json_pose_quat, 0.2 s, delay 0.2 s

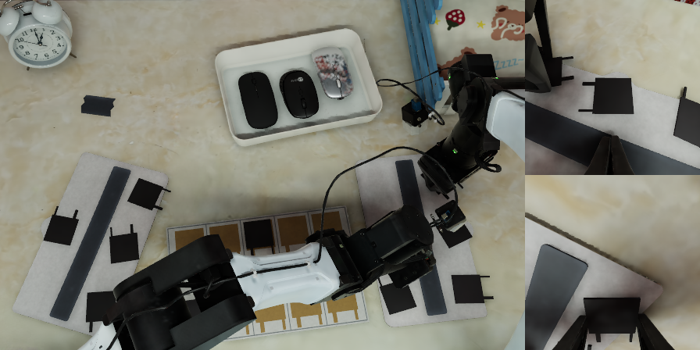R 368 -297 16, -2 -1 -100, 58 -81 -1, 43. L 255 -252 17, 33 -70 -63, -91 -42 0, 0. Camera 10 13 868, 39 -1 -92, 0 -100 1
{"right": {"position": [0.368, -0.297, 0.016], "rotation": [0.000, -0.952, -0.305, 0.011], "gripper": 0.043}, "left": {"position": [0.255, -0.252, 0.017], "rotation": [0.232, 0.762, -0.484, 0.363], "gripper": 0.000}}

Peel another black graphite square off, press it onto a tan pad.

{"right": {"position": [0.376, -0.298, 0.060], "rotation": [-0.006, -0.952, -0.305, -0.020], "gripper": 0.036}, "left": {"position": [0.256, -0.256, 0.037], "rotation": [0.226, 0.766, -0.486, 0.354]}}
